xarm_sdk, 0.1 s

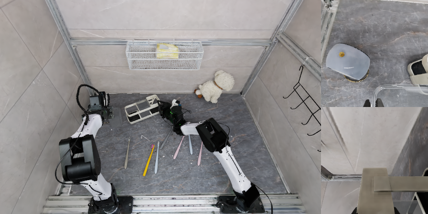R 564 83 99, 81 59 -3, -2 -1 -100, 33. L 452 384 152, 68 8 -73, 12 -99 0, 3. Camera -122 86 885, 64 -1 -77, -1 -100 1
right.set_servo_cartesian([564.3, 82.7, 99.0, -91.6, 0.1, -54.0])
right.set_gripper_position(294)
left.set_servo_cartesian([451.7, 384.1, 151.8, -179.7, -42.9, 6.5])
left.set_gripper_position(25)

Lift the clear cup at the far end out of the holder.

right.set_gripper_position(176)
left.set_servo_cartesian([458.0, 380.4, 131.7, -180.0, -45.8, 0.1])
left.set_gripper_position(0)
